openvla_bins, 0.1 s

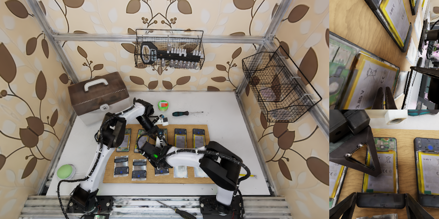R -18 205 901, 2 -10 100, 100 1 -2, 72. L -32 177 952, 58 81 12, 31 -8 -95, 2. Camera 894, 1 -61 -79

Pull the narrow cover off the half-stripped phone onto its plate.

129 131 124 125 127 126 85 131 123 122 126 130 123 5
